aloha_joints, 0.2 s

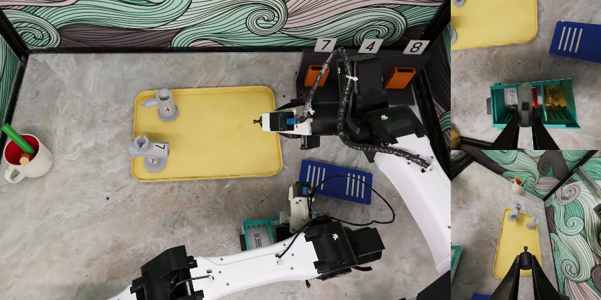R joints 14 93 82 -38 -48 -75, 364 -84 267, 26 82 -50, 86 4 50, 18. L joints -75 141 132 -83 -29 -76, 196 -132 98, 48 14 -87, 3 -99 -14, 20. Camera 3 2 901, 43 -1 -90, 0 -100 0
[-1.312, 2.462, 2.309, -1.447, -0.513, -1.328, 0.21, 0.243, 1.622, 1.428, -0.661, -0.836, -1.311, 0.19]

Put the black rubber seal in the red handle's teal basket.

[-1.323, 2.462, 2.315, -1.518, -0.522, -1.360, 0.00, 0.243, 1.622, 1.428, -0.661, -0.836, -1.311, 0.00]
